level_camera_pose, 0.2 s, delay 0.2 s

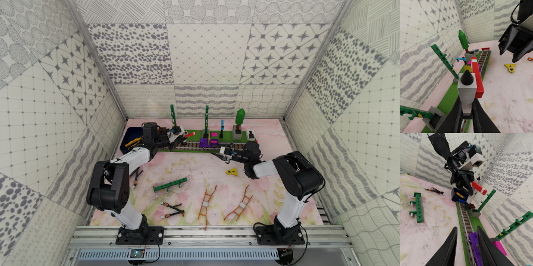R 70 701 481, -95 2 31, 26 -50 83, 35. L -81 677 543, 83 28 48, 39 31 -87, 16. Camera 878, 0 76 64, 100 0 0
R517675370405502531526450583035 L480669386583528548539531413016

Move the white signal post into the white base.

R518675370405502531526450583036 L495667378594531516501544410000
